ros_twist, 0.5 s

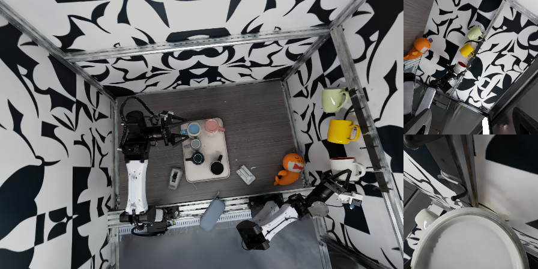R 156 -516 381, 67 -62 41, 10 -48 -87, 83. L 391 98 409, 4 -99 -9, 49 -6 87, 94. Camera 232 55 1088, 19 -3 -98, -12 -99 1

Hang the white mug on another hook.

right_twist: {linear: {x: 0.001, y: -0.059, z: -0.011}, angular: {x: 0.03, y: 0.01, z: -0.01}}
right_gripper: {position: 0.066}
left_twist: {linear: {x: 0.000, y: 0.000, z: 0.000}, angular: {x: 0.00, y: 0.00, z: 0.00}}
left_gripper: {position: 0.094}
